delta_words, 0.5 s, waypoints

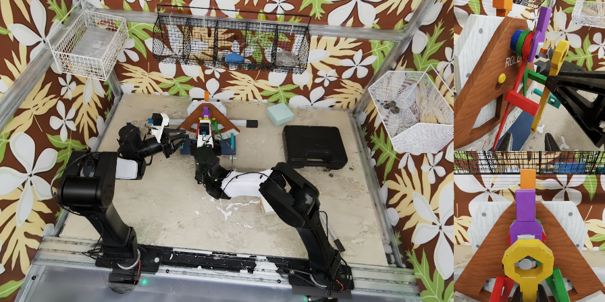R -52 682 563, 0 -1 100, 100 0 0, 12. L -133 702 554, 88 4 48, 48 -20 -86, 29. Camera 876, 2 82 57, 100 -3 0

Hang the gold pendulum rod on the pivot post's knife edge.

R left 3 down 2 away 7 tipright 1 close 12 L open 1
